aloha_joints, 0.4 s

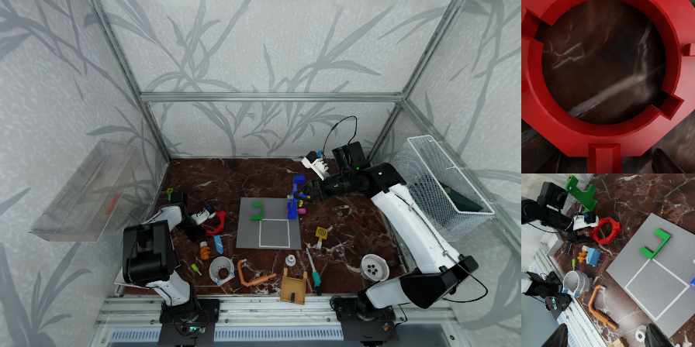R joints 24 85 99 -68 -35 3, 276 -76 328, 20 73 -66, 58 -63 -52, 57. L joints 11 96 51 -37 12 58, 293 323 18, 16 -19 -97, -74 -67 0, 62. Camera -111 61 894, 64 -1 -77, -1 -100 0
[0.199, 1.669, 0.889, -0.654, 0.218, 1.007, 0.67, 0.414, 1.485, 1.720, -1.179, -0.615, 0.056, 0.62]

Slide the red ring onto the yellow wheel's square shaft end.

[0.199, 1.669, 0.889, -0.654, 0.209, 1.007, 0.24, 0.414, 1.485, 1.720, -1.179, -0.615, 0.056, 0.62]
